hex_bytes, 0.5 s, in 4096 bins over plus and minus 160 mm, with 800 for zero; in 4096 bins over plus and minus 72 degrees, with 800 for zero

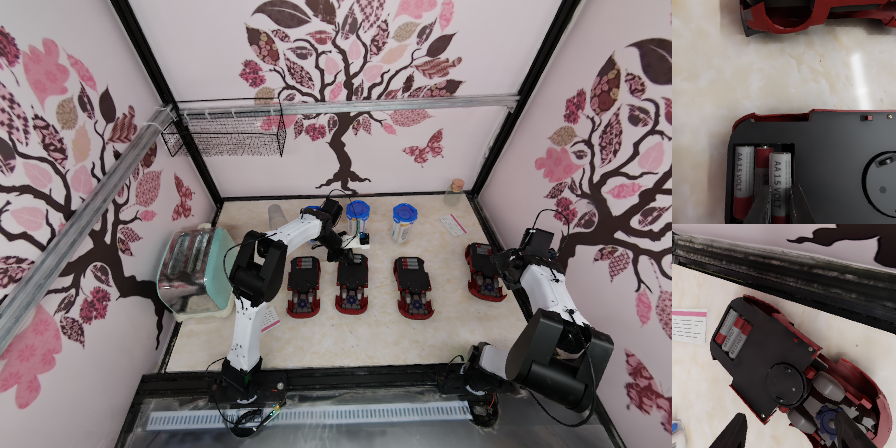R 494 729 436, 26 82 50, 35 40 -84, 55. L 30 779 513, 55 84 -4, -9 1 -100, 13. Camera 860, -2 76 65, 100 3 0

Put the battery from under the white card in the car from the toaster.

80080080080080080066B80A815821800800800FFF
